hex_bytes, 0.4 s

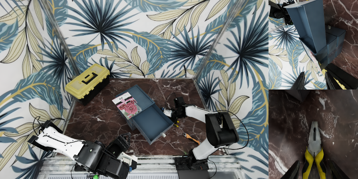R 261 868 411, -37 92 15, 35 -1 94, 56. L -32 614 195, 46 49 74, -57 80 -17, 34. Camera 894, 1 78 63, 100 -1 0

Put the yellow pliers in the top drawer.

7F58078208027FD7FAFFF8008008008008008009FB
